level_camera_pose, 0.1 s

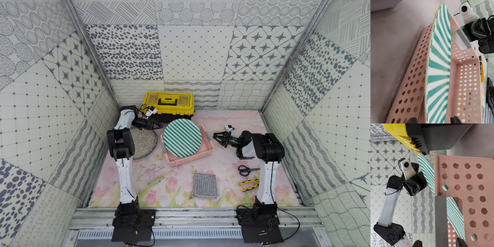R 196 800 554, -93 1 36, 0 100 -2, 30. L -155 753 587, 90 43 5, 39 -77 -50, 26. Camera 882, 0 77 63, 100 -1 0
R549700388407501536500600498030 L461688397590543505539423450026

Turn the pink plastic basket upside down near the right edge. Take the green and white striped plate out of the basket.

R548700389406501535500600497030 L462689398590543505540424449026
